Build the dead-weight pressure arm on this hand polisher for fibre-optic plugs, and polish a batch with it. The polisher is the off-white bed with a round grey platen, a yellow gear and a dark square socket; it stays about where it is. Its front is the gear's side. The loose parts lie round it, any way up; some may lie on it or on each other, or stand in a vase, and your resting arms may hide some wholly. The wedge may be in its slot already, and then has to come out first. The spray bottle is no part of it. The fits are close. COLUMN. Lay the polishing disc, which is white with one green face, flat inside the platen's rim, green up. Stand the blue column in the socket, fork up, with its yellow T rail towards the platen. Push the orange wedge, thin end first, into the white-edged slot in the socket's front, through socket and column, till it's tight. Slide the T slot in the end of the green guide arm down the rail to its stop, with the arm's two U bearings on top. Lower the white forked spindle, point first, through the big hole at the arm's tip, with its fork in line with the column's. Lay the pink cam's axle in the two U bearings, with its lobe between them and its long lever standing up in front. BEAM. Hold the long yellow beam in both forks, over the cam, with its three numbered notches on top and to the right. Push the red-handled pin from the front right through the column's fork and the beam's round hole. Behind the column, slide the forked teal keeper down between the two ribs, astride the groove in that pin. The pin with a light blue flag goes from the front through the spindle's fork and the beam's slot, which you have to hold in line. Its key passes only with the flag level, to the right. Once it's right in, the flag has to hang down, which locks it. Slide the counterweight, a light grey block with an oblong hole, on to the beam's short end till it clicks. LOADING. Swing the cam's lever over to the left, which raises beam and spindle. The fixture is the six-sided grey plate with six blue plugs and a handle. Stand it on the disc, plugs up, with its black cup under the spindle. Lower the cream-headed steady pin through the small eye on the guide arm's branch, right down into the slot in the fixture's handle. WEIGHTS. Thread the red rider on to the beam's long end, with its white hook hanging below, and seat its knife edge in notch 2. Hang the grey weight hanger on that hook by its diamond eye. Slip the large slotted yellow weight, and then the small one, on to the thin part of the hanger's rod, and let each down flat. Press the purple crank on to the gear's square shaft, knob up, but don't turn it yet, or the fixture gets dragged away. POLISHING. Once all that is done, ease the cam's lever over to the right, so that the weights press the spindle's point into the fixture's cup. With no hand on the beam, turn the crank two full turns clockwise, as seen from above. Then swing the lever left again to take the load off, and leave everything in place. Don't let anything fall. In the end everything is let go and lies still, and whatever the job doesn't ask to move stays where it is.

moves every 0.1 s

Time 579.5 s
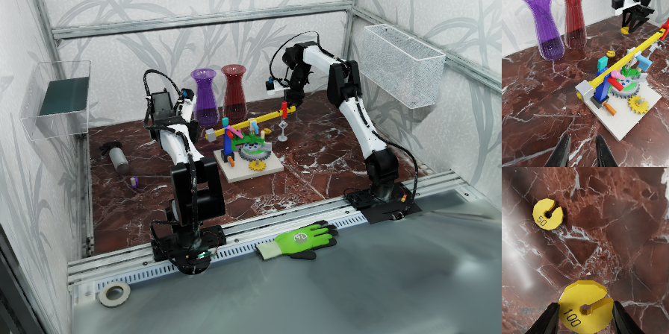C537 R531695610475597499497500600047 L455660516527547584595500470024

hold
hold
hold
hold
hold
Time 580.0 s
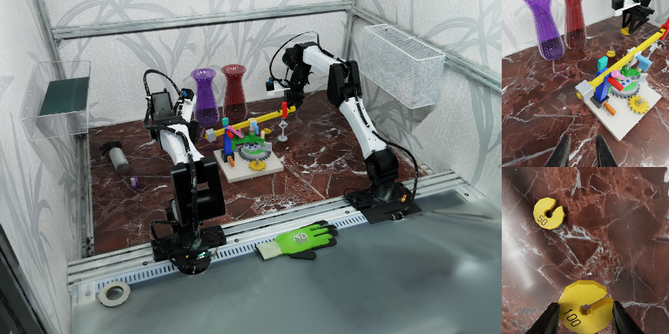C537 R531695609475597499497501600047 L455660516527547584595500470024

R488492502503502505490 L502498506500497496540
R478487504505504509490 L504497513499495491540
R466476505508506514490 L505494519500491486524
R457458508513507520490 L503493522499488483500
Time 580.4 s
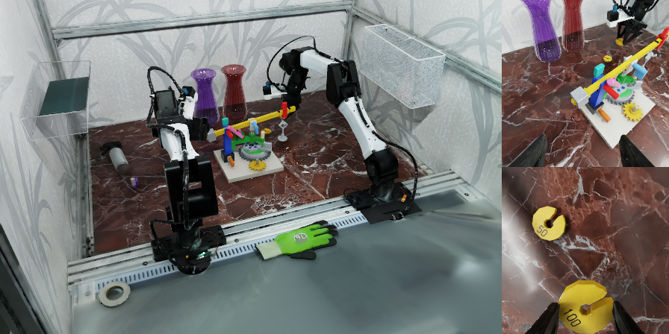C537 R527699608473596498501502600047 L458659519528545585596492472066

R460450510514507520490 L500492519500488484500
R459444510515507523490 L500490519501487483500
R458446509514507524490 L501488520502486482500
R464455506511506522490 L502489518501488484500
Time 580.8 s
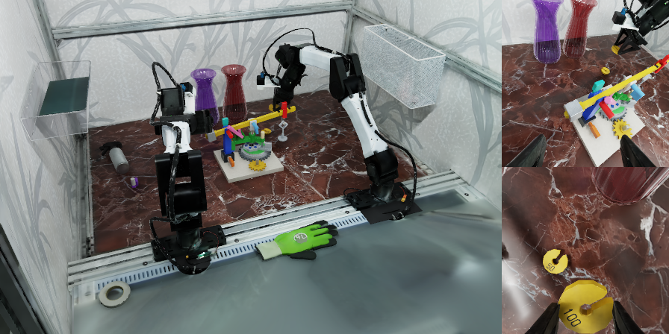C537 R517690607459591509507494600047 L461658525527542587595476482067

R462452504511505523490 L502490518501488483500
R461447501511505525490 L502489518502488481500
R465447501510504524490 L503488517502489483500
R464441498511504526490 L504488516503490482500
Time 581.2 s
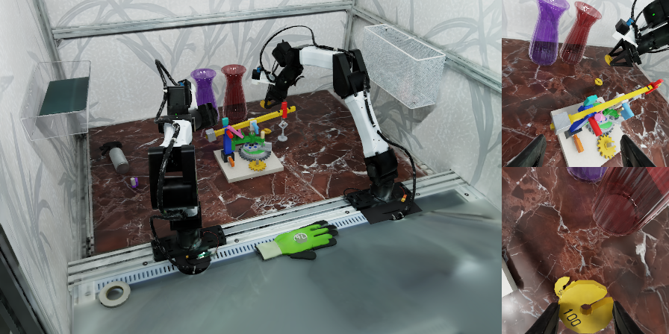C537 R509684604447583514514492599047 L463656529527538589591460490067

R464438495511503527490 L505487517503489481500
R469443494510502525490 L504487515503490483500
R468439491510501527490 L506487514503491482500
R469437489510501528490 L506487514503490481500
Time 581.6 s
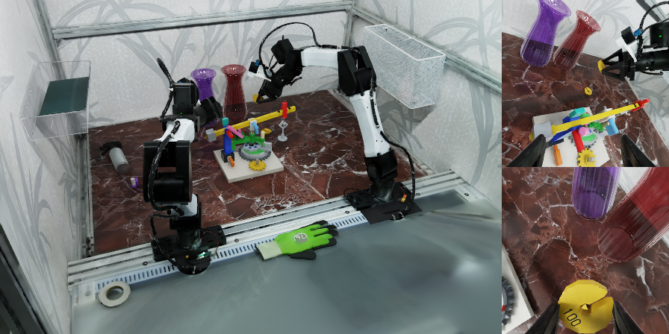C537 R502676598434573518518492598047 L467653533527533591583445496067

R473439488509500526490 L506487513503491483500
R474435485509499527490 L506488512502492482500
R476433481509498529490 L505488512502491481500
R480437480508498527490 L506488511503492482500
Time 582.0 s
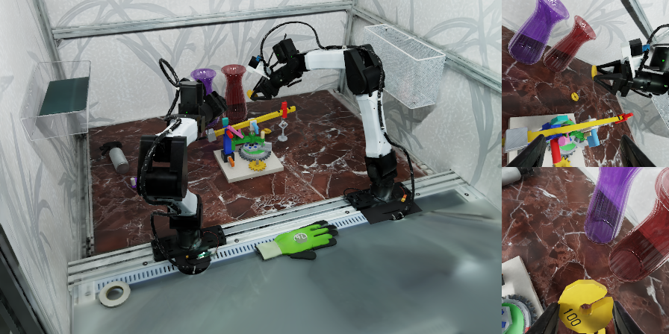C537 R497668591423560519520495598047 L471651536527528592572431500067

R482435477508497528490 L507487511503493481500
R483433475508496528490 L506486510503493481500
R486435474508496527490 L506487510503493481500
R489435471508495527490 L507487509503493481500
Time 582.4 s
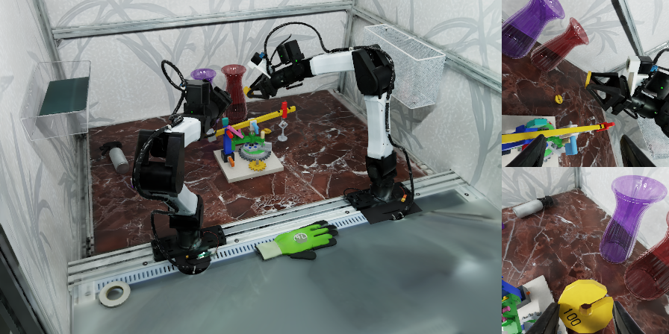C537 R494660581413547517519499598047 L475648539527522594559419502067

R492435468508494528490 L508487508503494481500
R495437466507493527490 L507488508503494481500
R498437465507493527490 L507488507503494481500
R501438463507492527490 L507489506502495481500
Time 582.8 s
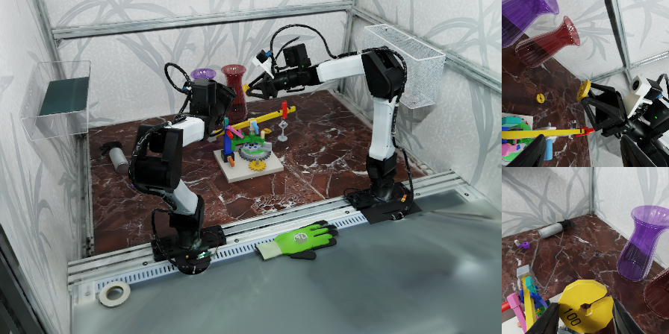C537 R493654571407533513514503599047 L479646540527516595545411502067

R504440461507492527490 L507489506502495480500
R507442460507491526490 L507489505502495480500
R509443460507491525490 L508490505502496480500
R510446462507492524490 L507491504502496482500
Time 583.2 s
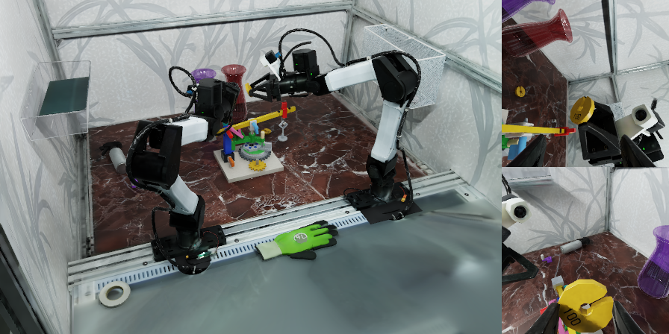C537 R496647557401517504505507600047 L484643542528510595526403503067

R509450471508494521490 L503492504502496486500
R506457484508496517490 L506491503501496483500
R503463494508498514490 L509489503501497479500
R502468498507500511490 L507492503501497483500
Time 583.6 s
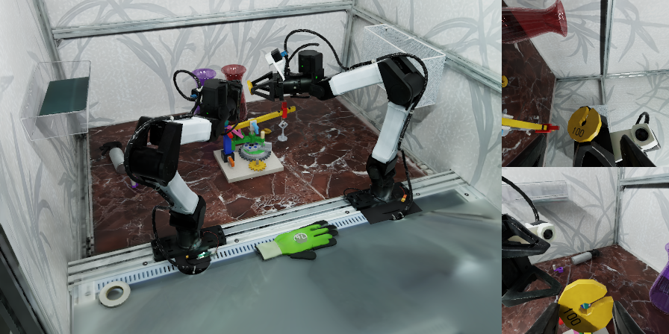C537 R497642551400508500500507600047 L488641542528505596510401503067

R503472499507500509490 L506491503501497482500
R503474499507500509490 L505490502502497482500
R503474499507500508490 L507490501502498482500
R503476500506500508490 L503493501501498487500
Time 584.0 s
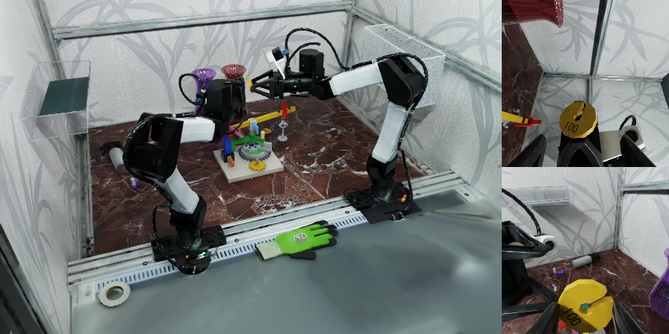C537 R497639551400505500500505600047 L491638542528500596494400502067

R502480500505501506490 L501495501501498488500
R501486501504501505490 L502495501501498488500
R500493501502501502490 L504496501500499488500
R500497502 L505497501500499487500
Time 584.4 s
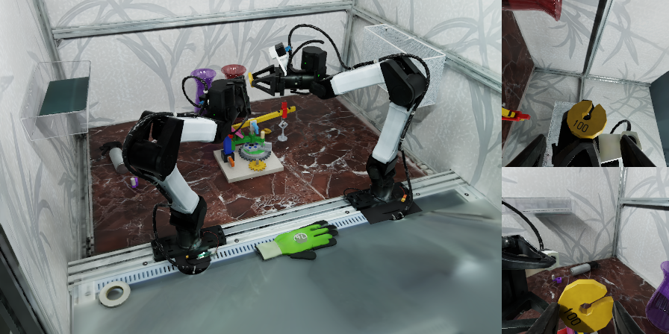C537 R497635551400500500500501600047 L493637542528497596482402502067

R500500502 L503497501500498489500
R500500502 L501497501501498492500
L498498501501498495500
L497499502500498498500
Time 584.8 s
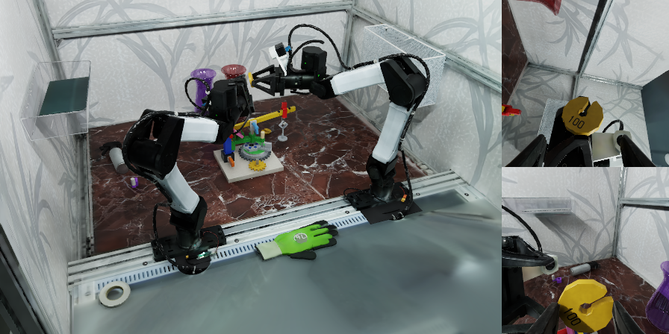C537 R497635551400500500500501600047 L494636542528494596475403502067

L497501502
L497502502
L498502502
L498502501
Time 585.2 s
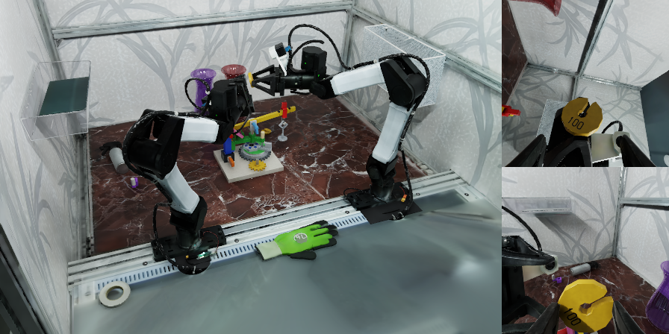C537 R497635551400500500500501600047 L494636542527494596474403502067

L499501501
hold
hold
hold
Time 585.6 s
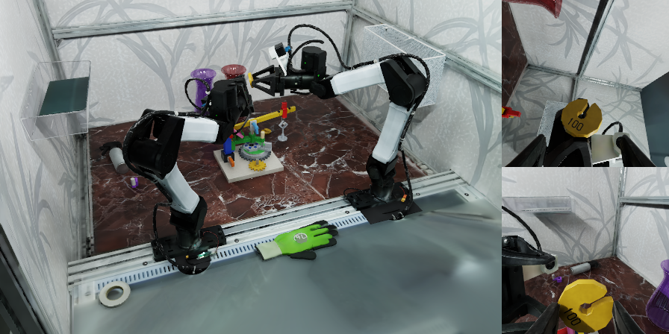C537 R497635551400500500500502600047 L493636542526495596474403502067

hold
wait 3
L500500504
L500499508
L502498511
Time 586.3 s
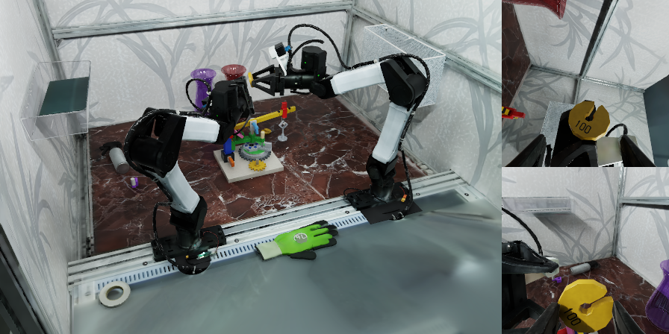C537 R497635551400500500500502600047 L494638543526497596475403504067

L502492511
L502487511503500499500
L502485511504500498500
L502485511504500498500
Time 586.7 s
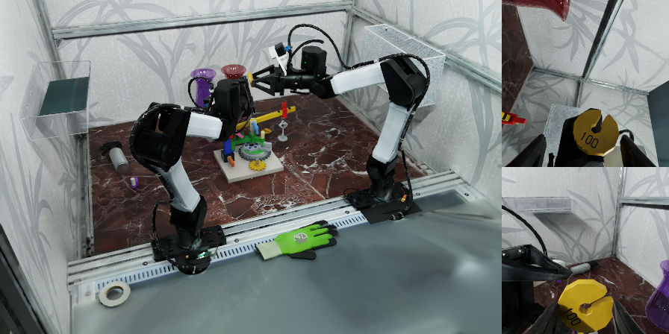C537 R497635551400500500500502600047 L495639547526498597476403505067

L502486511504500499500
L501485508504501499500
L501485507504501499500
L501485507504501499500
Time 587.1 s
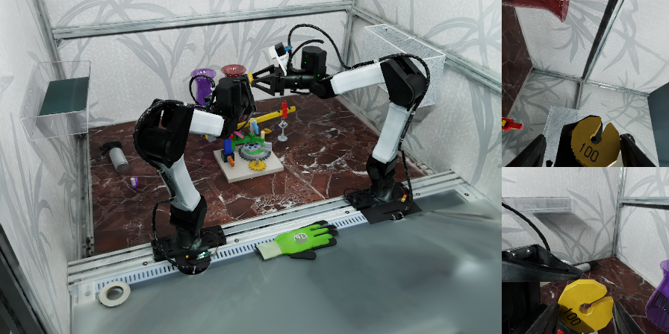C537 R497635551400500500500502600047 L495639549525498597476403505067

L502486508504501499500
L503487508504501499500
L502487506504501499500
L502487503504502499500
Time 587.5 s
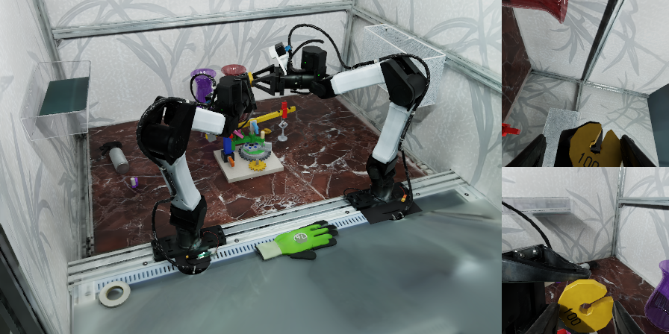C537 R497635551400500500500502600047 L495639551524498597476403504067

L502487501504502499500
L502487501504502499500
L502487501504502499500
L502487501504502499500
L502489500503502499500
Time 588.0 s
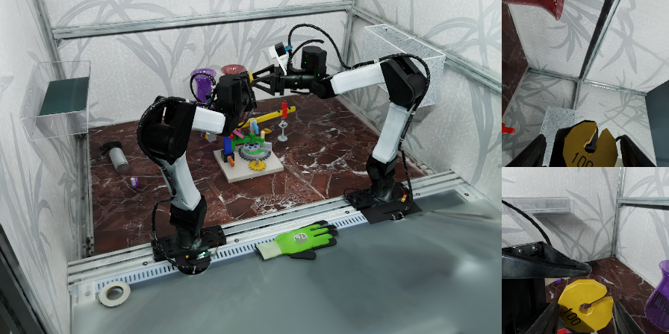C537 R497635551400500500500501600047 L496637551526496597475403503067

L501493500
L500497500
hold
hold
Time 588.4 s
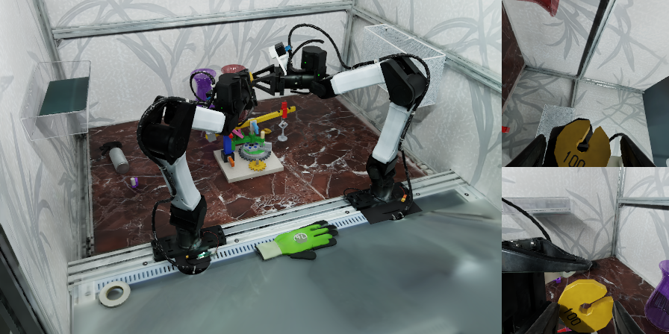C537 R497635551400500500500501600047 L496635552527494596474403502067

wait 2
L500499501
hold
L500500501500500501460
L500502501499500501460
L500502500500500501460
